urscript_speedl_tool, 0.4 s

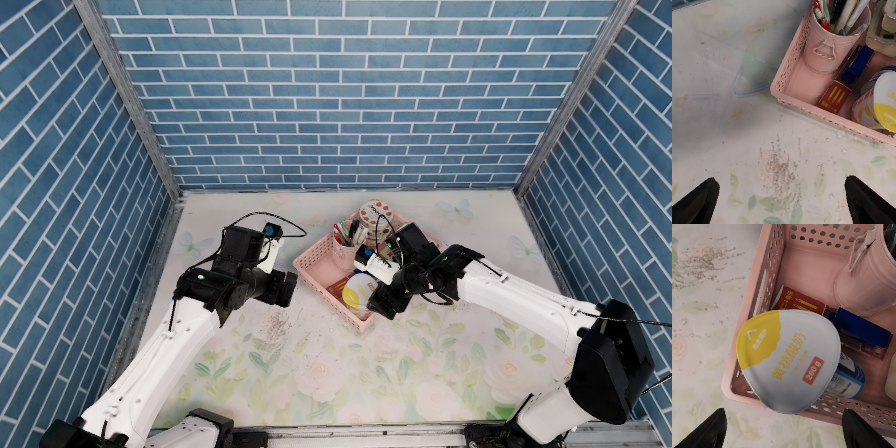R 109 729 405, -41 88 26, 52 -1 85, 78. L -128 673 409, 22 79 57, 93 0 -36, 92. Camera 874, 1 77 64, 100 -1 0

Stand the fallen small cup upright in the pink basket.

speedl(in_tool([0.001, 0.000, 0.001, 0.00, 0.00, 0.00]), a=5) # right
rq_move(41) # right
speedl(in_tool([0.000, 0.000, 0.000, 0.00, 0.00, 0.00]), a=5) # left
rq_move(0) # left
